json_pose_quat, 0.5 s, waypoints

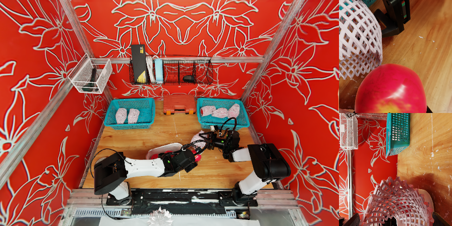R 305 -129 118, 36 93 -13, 3 -15 -99, 77. L 189 -71 99, 50 -59 -64, -83 -54 -16, 57. Camera -126 57 875, 64 1 -77, 1 -100 -1
{"right": {"position": [0.305, -0.129, 0.118], "rotation": [0.645, -0.743, 0.106, -0.147], "gripper": 0.077}, "left": {"position": [0.189, -0.071, 0.099], "rotation": [0.138, 0.779, -0.459, 0.404], "gripper": 0.057}}

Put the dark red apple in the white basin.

{"right": {"position": [0.326, -0.107, 0.128], "rotation": [0.661, -0.697, 0.219, -0.175], "gripper": 0.072}, "left": {"position": [0.194, -0.024, 0.132], "rotation": [0.178, 0.704, -0.632, 0.271], "gripper": 0.052}}
